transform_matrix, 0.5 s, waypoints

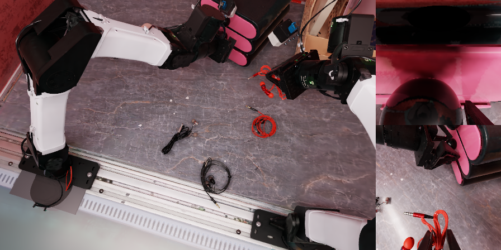R 318 -159 165, 38 56 -73, 81 -58 -2, 13. L 454 -16 92, 78 -32 -53, -39 -92 -1, 60. Camera -89 -65 704, 39 11 -92, 27 -96 0
right matrix: 0.439 0.812 0.385 0.318 0.585 -0.584 0.563 -0.159 0.682 -0.022 -0.731 0.165; gripper: 0.013
left matrix: 0.487 -0.388 0.783 0.454 -0.214 -0.922 -0.324 -0.016 0.847 -0.010 -0.532 0.092; gripper: 0.060

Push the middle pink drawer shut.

right matrix: 0.438 0.812 0.387 0.318 0.582 -0.584 0.566 -0.158 0.685 -0.023 -0.728 0.164; gripper: 0.000
left matrix: 0.540 -0.406 0.737 0.409 -0.246 -0.914 -0.323 0.007 0.805 -0.007 -0.593 0.123; gripper: 0.052
